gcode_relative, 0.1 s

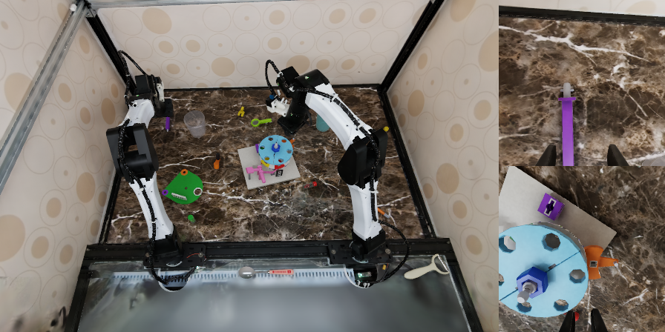R 387 -88 167, 8 10 -99, 71 -70 -2, 15. L 565 390 88, 58 -1 -81, 3 -100 3, 42. Camera -150 43 923, 47 1 -88, -2 -100 -2

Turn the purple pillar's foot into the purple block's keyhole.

T1 G91 G1 X0.0 Y0.0 Z0.0 A0.0 B0.0 C0.0 S14.7
T2 G91 G1 X0.0 Y0.0 Z0.0 A0.0 B0.1 C0.1 S42.7
